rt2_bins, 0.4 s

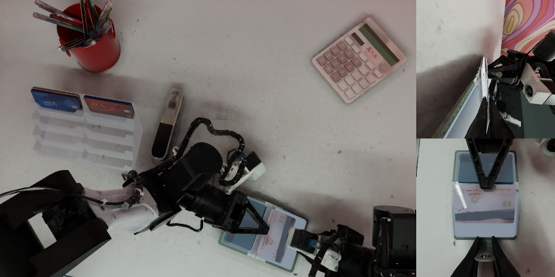R 178 -172 15, 11 62 -78, 98 -18 -1, 21. L 197 -84 42, -24 -90 -35, -6 -35 94, 3. Camera 158 -5 817, 23 6 -97, 18 -98 -1

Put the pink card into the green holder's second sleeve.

0 128 128 128 128 129 128 255 127 128 128 128 128 127 212
